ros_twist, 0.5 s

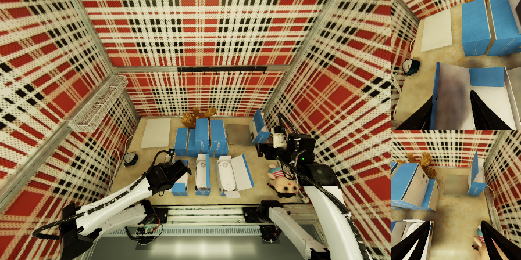R 264 -305 285, 78 0 -62, 0 -100 0, 92. L 213 203 160, 66 19 -73, -1 -97 -26, 53. Camera -50 53 799, 63 0 -77, -1 -100 -1

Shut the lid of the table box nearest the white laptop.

right_twist: {linear: {x: 0.000, y: 0.000, z: 0.000}, angular: {x: 0.00, y: 0.00, z: 0.00}}
right_gripper: {position: 0.092}
left_twist: {linear: {x: 0.007, y: -0.001, z: -0.004}, angular: {x: 0.13, y: -0.03, z: -0.07}}
left_gripper: {position: 0.054}
